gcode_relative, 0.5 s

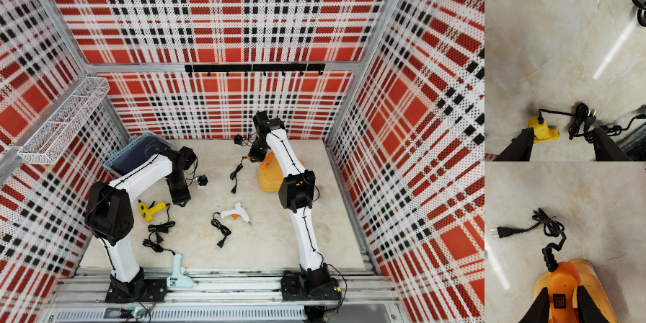R 498 -125 153, 21 25 -94, 93 -34 11, 26. L 315 185 113, -6 10 -99, -92 -40 1, 56. Camera -126 -69 881, 64 0 -77, -1 -100 0

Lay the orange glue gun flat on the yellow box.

T1 G91 G1 X2.9 Y-32.4 Z-22.5 A-1.5 B3.3 C-2.6 S0.0
T2 G91 G1 X-9.3 Y-70.5 Z-2.4 A-1.2 B-1.3 C-3.1 S56.5
